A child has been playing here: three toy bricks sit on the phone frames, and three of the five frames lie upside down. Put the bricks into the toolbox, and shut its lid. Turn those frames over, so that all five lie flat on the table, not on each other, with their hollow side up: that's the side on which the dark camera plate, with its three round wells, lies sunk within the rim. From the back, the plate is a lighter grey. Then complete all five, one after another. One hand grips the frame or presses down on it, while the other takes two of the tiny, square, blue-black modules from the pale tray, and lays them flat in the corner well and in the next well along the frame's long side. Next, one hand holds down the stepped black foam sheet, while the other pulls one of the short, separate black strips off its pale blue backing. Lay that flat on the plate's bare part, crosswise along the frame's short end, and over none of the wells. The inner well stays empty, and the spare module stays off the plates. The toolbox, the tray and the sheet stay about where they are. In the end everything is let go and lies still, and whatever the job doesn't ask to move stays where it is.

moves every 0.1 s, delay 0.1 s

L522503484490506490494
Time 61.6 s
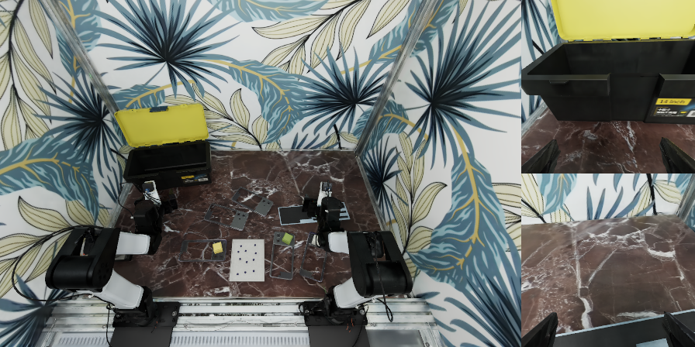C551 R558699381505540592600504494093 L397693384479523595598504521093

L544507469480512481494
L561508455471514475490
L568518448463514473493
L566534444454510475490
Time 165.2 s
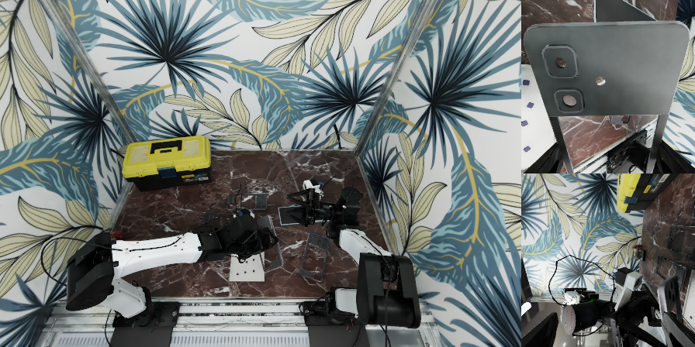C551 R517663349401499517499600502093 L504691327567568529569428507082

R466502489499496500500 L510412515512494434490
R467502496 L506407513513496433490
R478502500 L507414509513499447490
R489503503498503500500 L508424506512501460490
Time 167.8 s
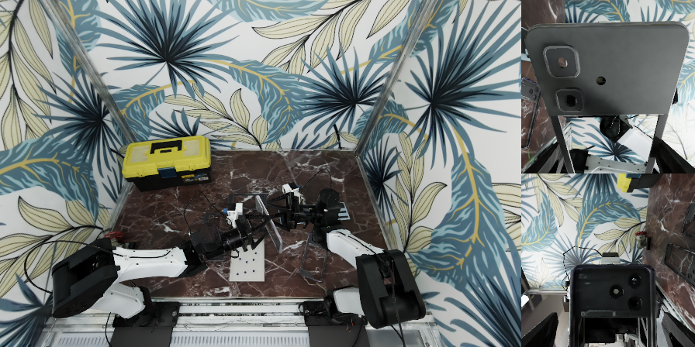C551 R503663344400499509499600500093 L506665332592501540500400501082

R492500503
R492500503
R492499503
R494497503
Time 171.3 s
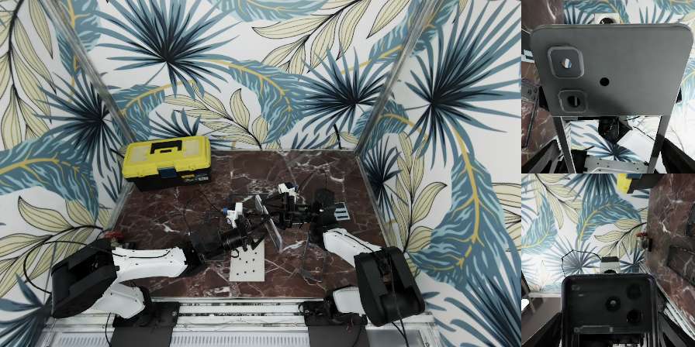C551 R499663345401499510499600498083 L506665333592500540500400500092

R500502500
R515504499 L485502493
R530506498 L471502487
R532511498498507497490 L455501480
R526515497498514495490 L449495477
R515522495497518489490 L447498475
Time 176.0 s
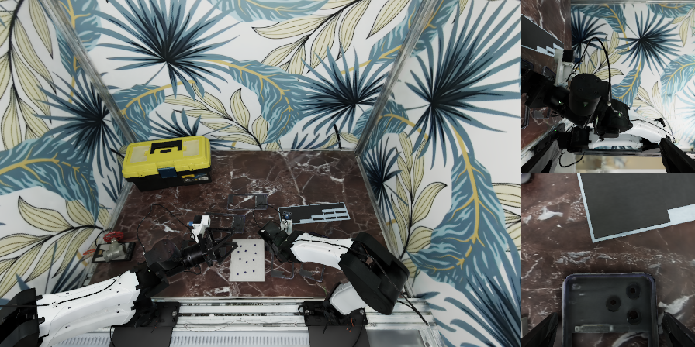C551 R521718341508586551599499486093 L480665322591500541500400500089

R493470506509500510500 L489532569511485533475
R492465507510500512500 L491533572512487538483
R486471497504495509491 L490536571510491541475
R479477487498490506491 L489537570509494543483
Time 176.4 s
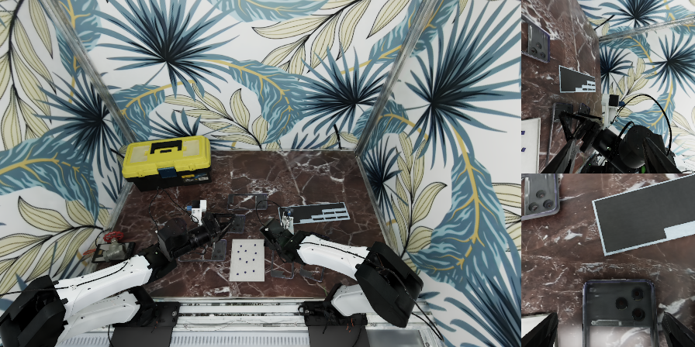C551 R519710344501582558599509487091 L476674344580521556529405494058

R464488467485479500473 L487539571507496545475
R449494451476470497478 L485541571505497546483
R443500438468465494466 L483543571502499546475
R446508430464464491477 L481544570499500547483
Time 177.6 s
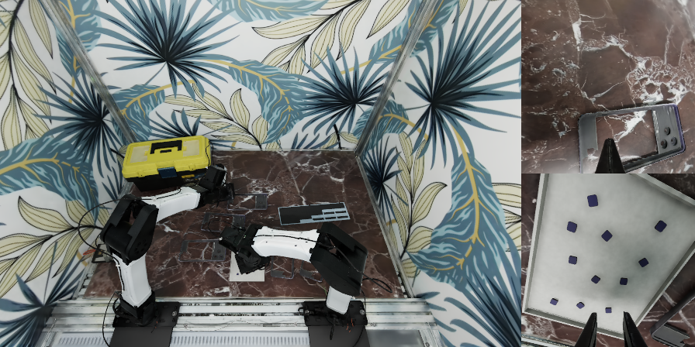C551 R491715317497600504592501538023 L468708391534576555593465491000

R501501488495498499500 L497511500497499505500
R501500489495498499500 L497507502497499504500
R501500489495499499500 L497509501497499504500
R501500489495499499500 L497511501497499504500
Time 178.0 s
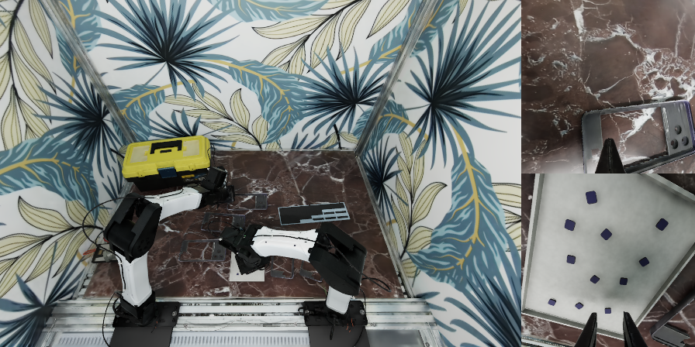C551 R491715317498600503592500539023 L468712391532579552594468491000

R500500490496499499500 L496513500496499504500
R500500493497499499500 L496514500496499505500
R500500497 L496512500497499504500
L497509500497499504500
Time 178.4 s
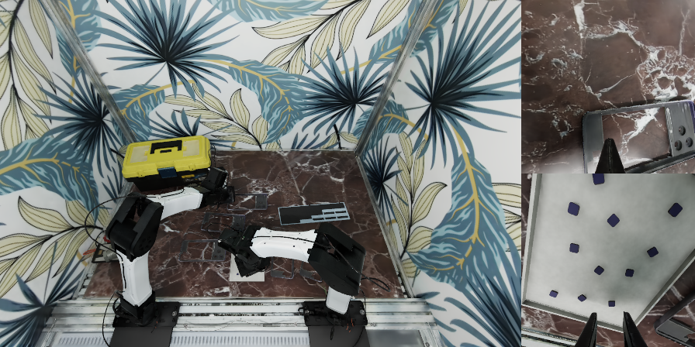C551 R491715314499600499592501540023 L468713391532580551594468491000

L497507500498499504500
L497507500498499504500
L497507500498499504500
L496506501498499504500
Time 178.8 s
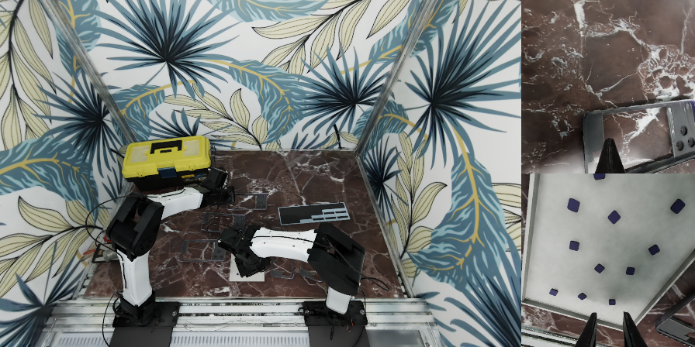C551 R491715314499600499592501540023 L468714391531580551595468491000

L497506500498499503500
L498504500498499502500
L499502499
hold
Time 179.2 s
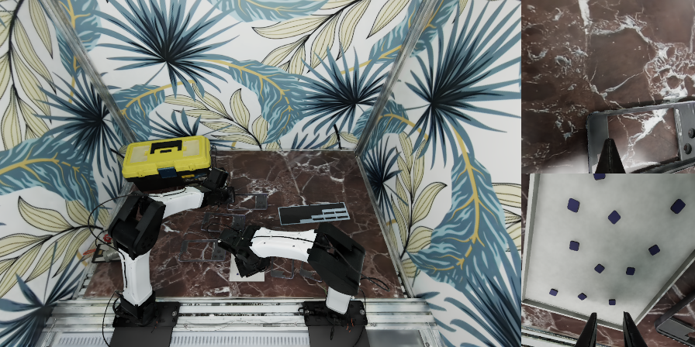C551 R491715314499600499592501540023 L467715391529582550595471493000

hold
hold
hold
R501503501
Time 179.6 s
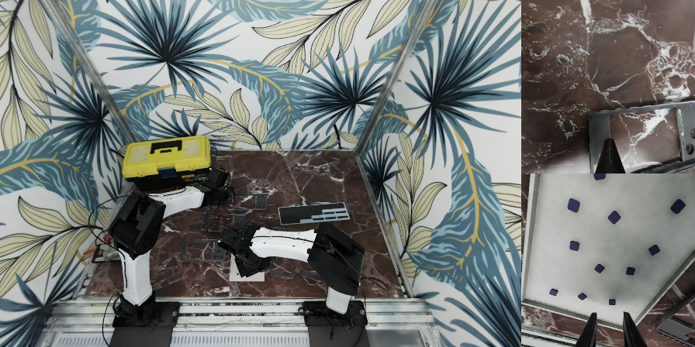C551 R491715314499600499592501540023 L467715391528582550596472493000

R502505501500499500500
R501507501
R501509500
R502510500
R503509500
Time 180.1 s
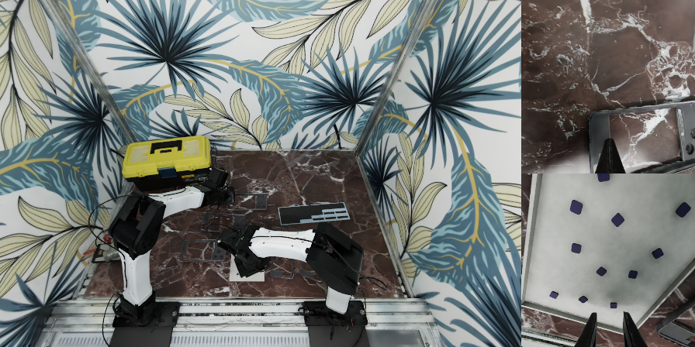C551 R490716314499600499591501541023 L467715391528582550596472493000

R503507499
R503506499
R503505499
R504505499
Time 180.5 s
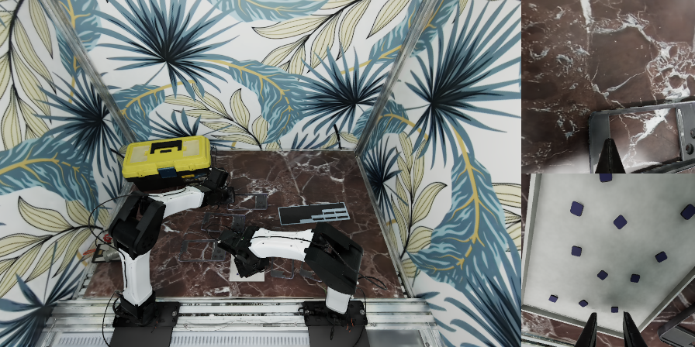C551 R490717314499600499591502541023 L467715391528582550596471493000

R504505499
R504504499
R502502500
hold
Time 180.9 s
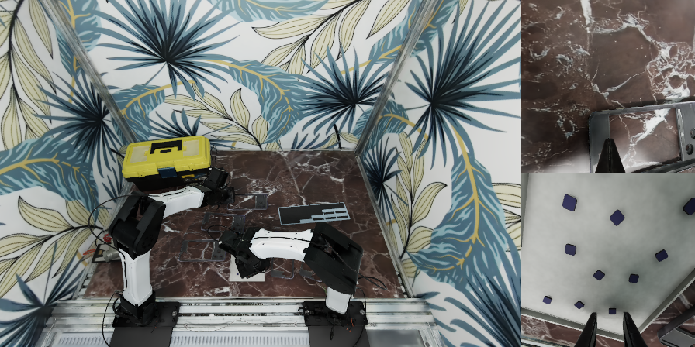C551 R491718313499600498591501541023 L467715391528582550596471493000

hold
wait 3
R501503499 L499505499499500501500
R502506499499500498500 L499509498498500501500
R503507499 L498512497
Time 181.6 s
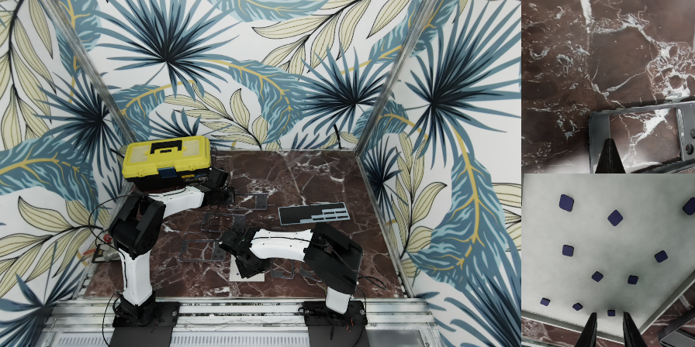C551 R491719313499600498591501541023 L467715391528582550596472493000

R502508499499500497500 L498513497
R502506499 L498513496
R502507499 L497514494
R502507499 L496514492
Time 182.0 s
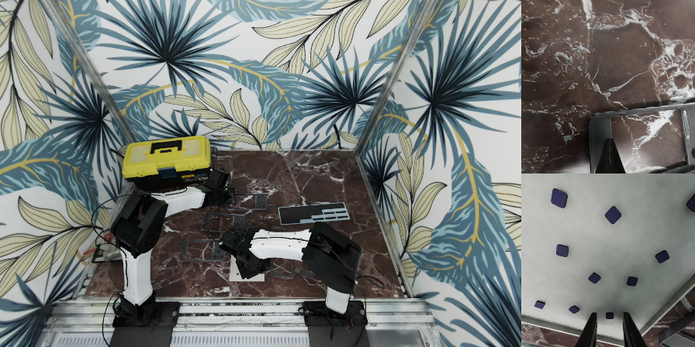C551 R492720313500600498591501541023 L467717391528582550596472493000

R502507499 L496513492
R502507499499500497484 L496511493
R502507499499500497484 L497510494
R504507499499500496493 L496510493
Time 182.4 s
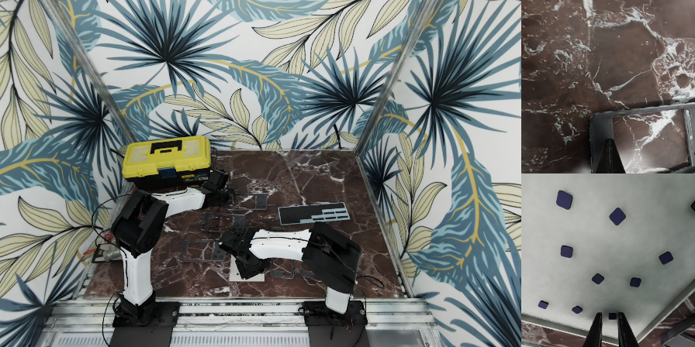C551 R491720313499600498591501541010 L467718391528582550596471493000

R505507499499500497500 L496510493
R505506499499500497500 L497509493
R505507499499500497500 L498506496
R502495500502500501500 L498506496
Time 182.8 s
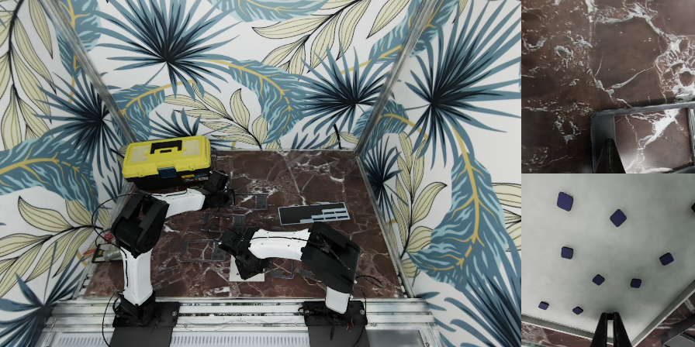C551 R491720313500600497591501541006 L467719390528582550596471493000

R498484502504500505500 L497506496
R495473504505500509500 L498505495
R492462505507500513500 L498505496
R490458516508501514500 L498505495497500502500
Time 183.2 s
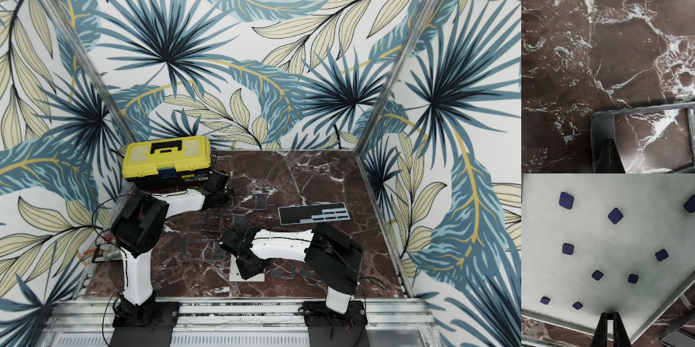C551 R491717314497600499591503541006 L467719390528582550595471493000

R493461524507503512500 L498505495497500502500
R501472549505508507500 L497505496
R505478569504511504500 L497505496
R508481583503513502500 L497505496
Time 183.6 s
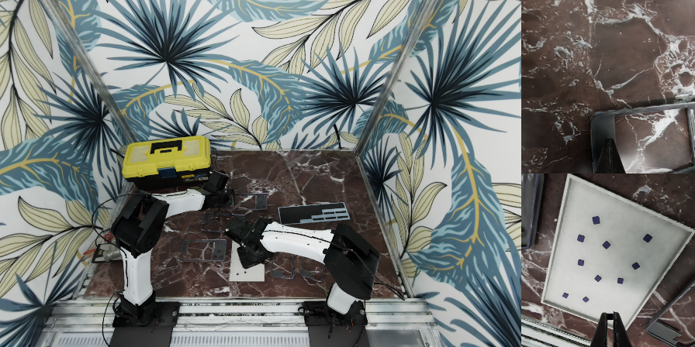C551 R491708324487599506593510535006 L467719390528582550595471493000

R510488583501512499500 L498504497
R510489580500510498500 L498504497
R511488578499510498500 L498504497
R512487578499511498500 L498504497
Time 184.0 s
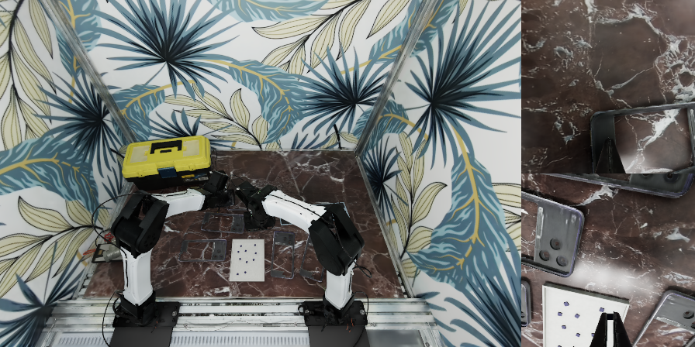C551 R495706353489599509598509518006 L467719390528582550596471493000

R513487577499512498500 L498504497
R512496562497510497500 L498504497
R512504547495508496500 L498504497
R510518519491504494500 L498503497
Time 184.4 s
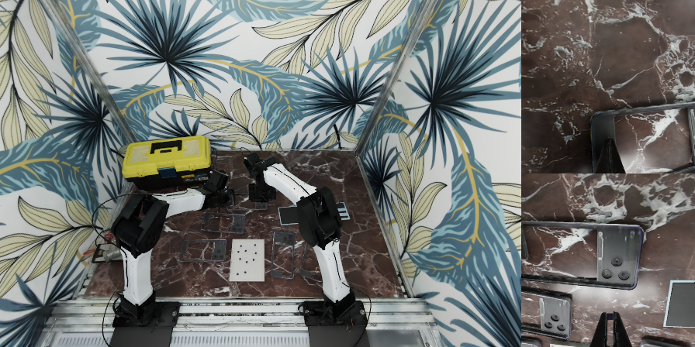C551 R499705380492599511600508503006 L467719390528582550596471493000

R508528501489501494500 L498503498
R505524491490499494500 L498503498
R503515492493499496500 L498503497
R499502497 L498503497
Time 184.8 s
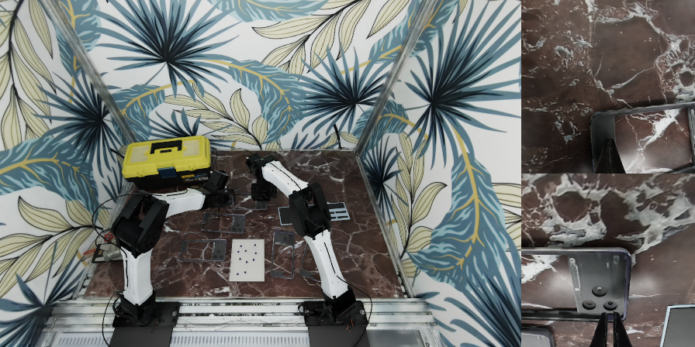C551 R502716383498600500600502500006 L467719390528582550596472493000

R498494500 L498503498
R497491502 L498503498
R497492501 L499503497
R496492501 L499503497
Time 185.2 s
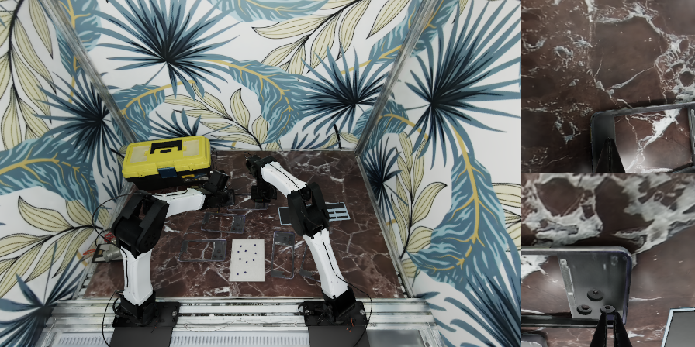C551 R503717382499600498600501500006 L467719390528582550596472493000

R496493501 L498503498
R498494501 L498503498
R499497500 L498503498
L498503498
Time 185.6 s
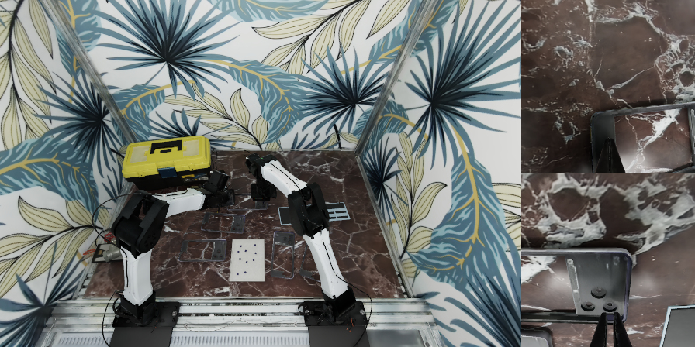C551 R502715383499600499600501500006 L467719390528582550596472493000

L498503498
L498503498
L499504497
L498503497
R499500498 L498504497
R499501495 L498504498
R499503495 L498503497
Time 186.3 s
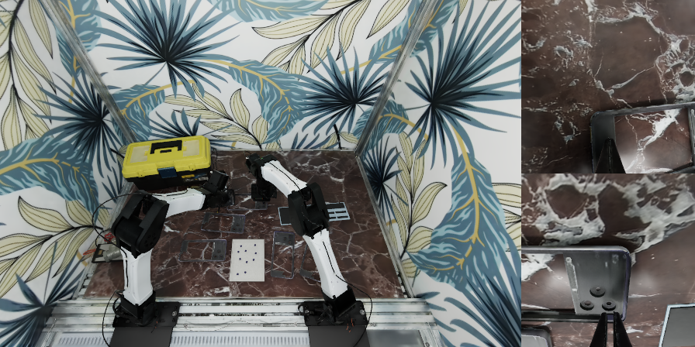C551 R502715382499600499600501500006 L467719390528582550596472493000

R498503496 L498503498
R496501500503500502500 L498503498
R496501502503500502500 L498503497
R496501501503500502500 L499503497
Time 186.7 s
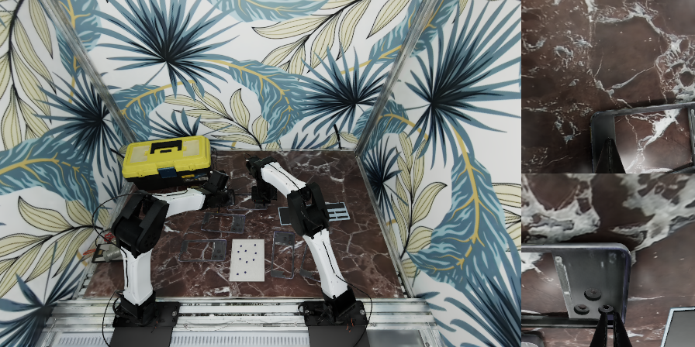C551 R503718381500600497600500500006 L467719390528582550596472493000

R495497502503500502500 L499503497
R495497502503500502500 L498503497
R495497502503500502500 L498503498
R495497502503500502500 L498503498
R496497502503500502500 L498503498
R496497502503500502500 L498503498
R496497502503500502500 L498503497
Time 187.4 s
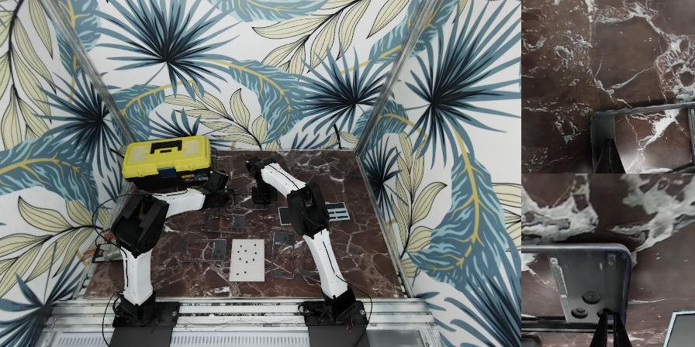C551 R503719381500600497600500500006 L467719390528582550596472493000

R496497502 L498503498
R497497501 L499503497
R498497501 L498503497
R500497500 L498503497
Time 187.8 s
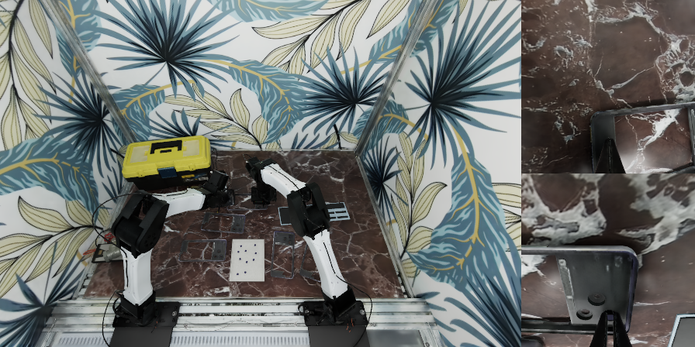C551 R502719381499600499600501501006 L467719390528582550596472493000

R500497500 L498503498
R500497499 L498503498
R501497499 L498503498
R501497499 L498503497
R501497499 L499503497
R501498499 L499503498
L498503498
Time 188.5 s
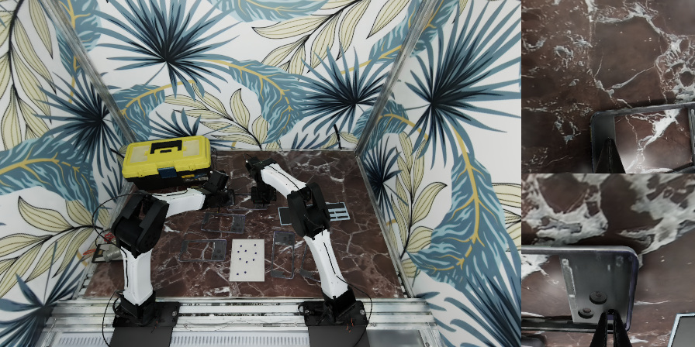C551 R502718381498600500600502501006 L467719390528582550596472493000

L498503498
L498503498
L499503497
R501500499499501499508 L499503498
R501500499499500499508 L498503498
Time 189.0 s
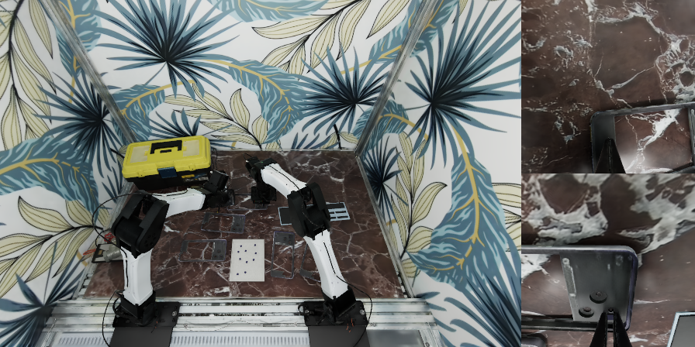C551 R502718381498600500600502500007 L467719390528582549596472493000

R501500500499500499506 L498503498
L498504498
R499500502 L498503498
R499501502 L498503498
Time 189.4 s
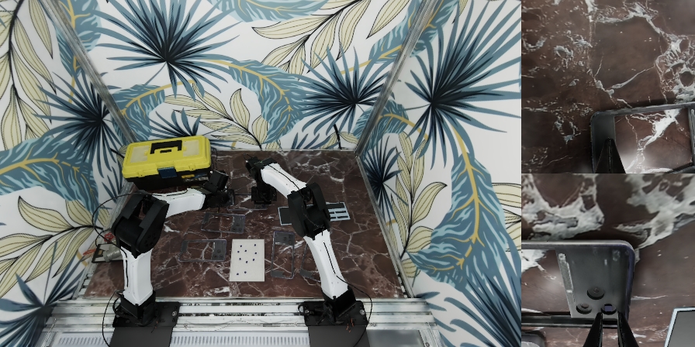C551 R502718381499600499600501500013 L467719390528582549596472493000

R498486503504500502500 L499503497
R497471505507500504500 L499503497
R496455507511500506500 L498503498
R495445507513500508500 L498503498
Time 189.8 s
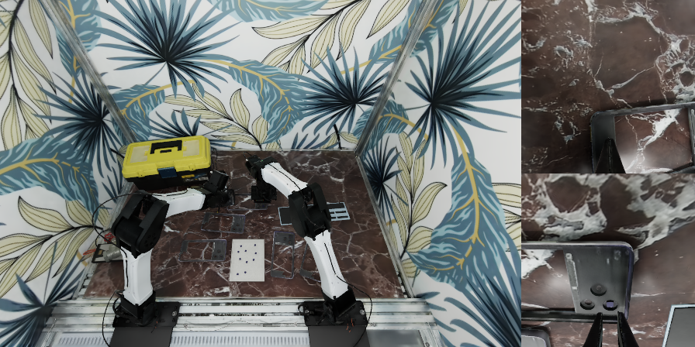C551 R502716381498600500600502500013 L467719390528582549596472493000

R493456487511497507500 L498503498
R490475466507495505500 L499503497
R486497440502492503500 L498503498
R480508429501490502500 L498503498
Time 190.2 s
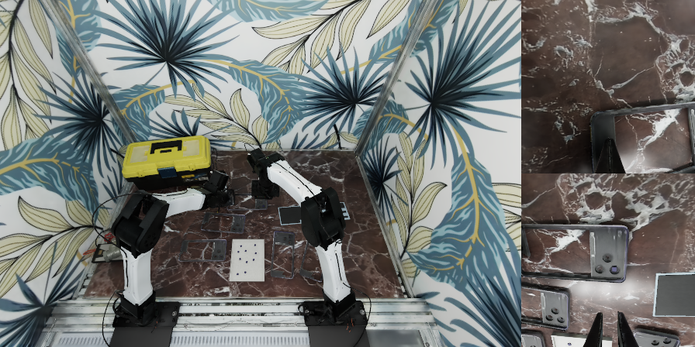C551 R501700375492599511600508503013 L467719390528582549596472493000

R478511426502489503506 L498503498
R478510428503490504506 L498503498
R478509429503491505506 L499503497
R479509429503492505500 L499503497
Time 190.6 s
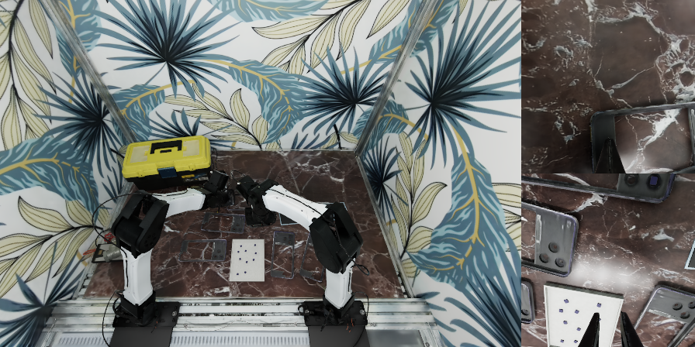C551 R495704348491599507598508518019 L467719390528582549596472493000

R483515441501494503500 L498503498
R488520453499496500500 L498503498
R495528475497500496500 L498503498
R501534488496502493500 L499503497
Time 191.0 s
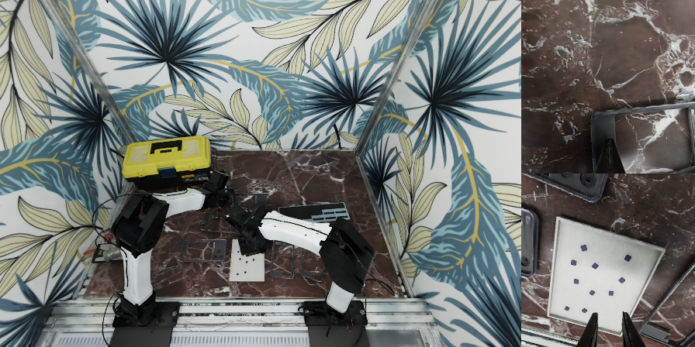C551 R491707327490599505596509528021 L467719390528582549596472493000

R503531496496502493500 L498503498
R504527497497501494500 L498503498
R504519498498501496500 L498503498
R503515498499500497500 L498503497
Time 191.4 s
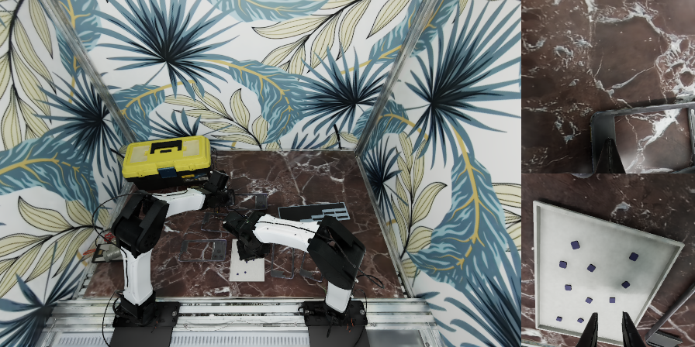C551 R491713325494600501596505526021 L467719390528582549596472493000

R504516498499500497500 L498503498
R504517498498500496500 L498503498
R505517497498500496500 L499503497
R505518497498500495500 L499503497
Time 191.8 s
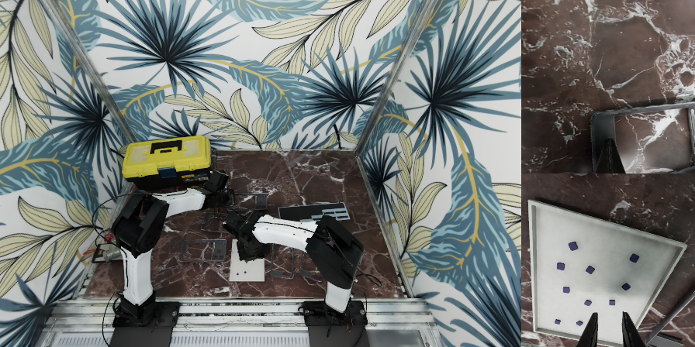C551 R491714325495600501597505526021 L467719390528582549596472493000

R504515498498500496500 L498503497
R504513498499500497500 L498503498
R503511499 L498503498
R503510499 L498503498
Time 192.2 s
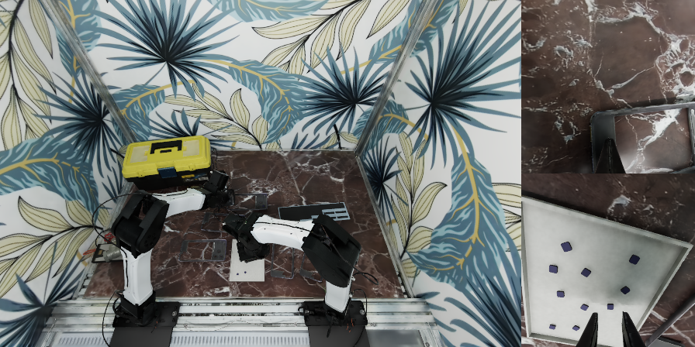C551 R491716325497600500597503526021 L467719390528582549596472493000

R503510499 L498503498
R503510499 L498503498
R503510498 L499503498
R503507499 L499503497
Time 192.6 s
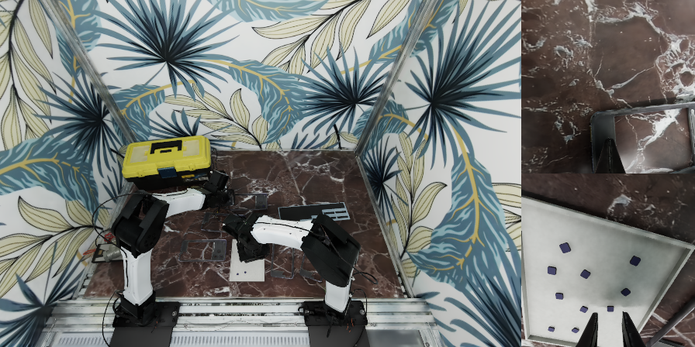C551 R491717325497600499597503526021 L467719390528582549596472493000

R502504500 L499503498
L498503498
L498503498
L498503498
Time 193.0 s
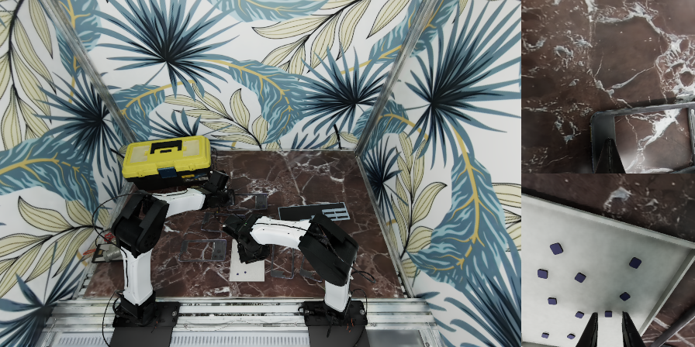C551 R492718324498600499597502526021 L467719390528582549596472493000

L498504497
R502503499499500498500 L498503498
R502506499 L498503498
R503508498498500497500 L499503497
R503508498498500497500 L499503497
R503507498498500497500 L498503498
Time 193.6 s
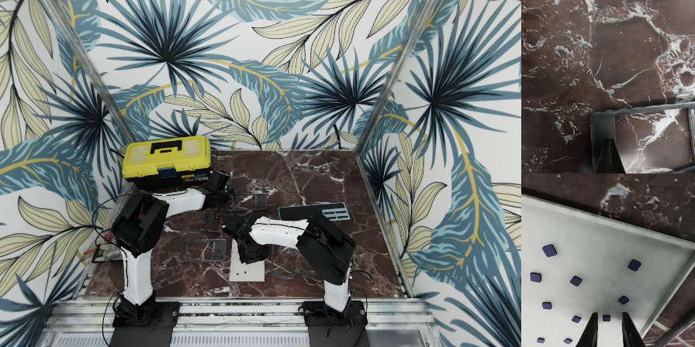C551 R492720324500600499597501526021 L467719390528582549596472493000

R503508498498500497500 L498503498
R503507498498500497500 L498503498
R503507498498500497500 L499503497
R503507498498500497485 L498503498
R503507498498500497485 L498503498
R505507498498500497494 L498503498
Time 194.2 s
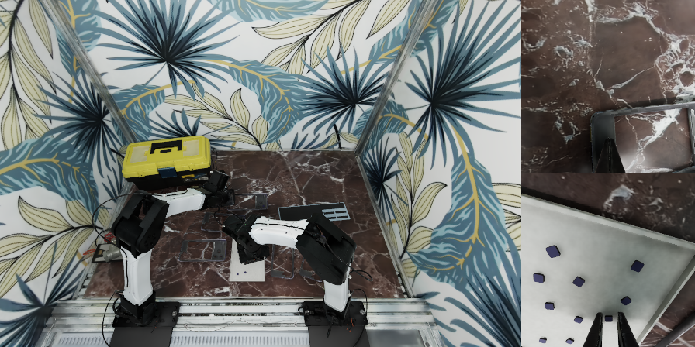C551 R491720324499600498597501526009 L467719390528582549596472493000

R507507498498500496500 L499503497
R507507498498500496500 L499503497
R507507498498500496500 L498503498
R504496499501500500500 L498503498
R501485501503500503500 L498503498
R498474503505501507500 L499503497
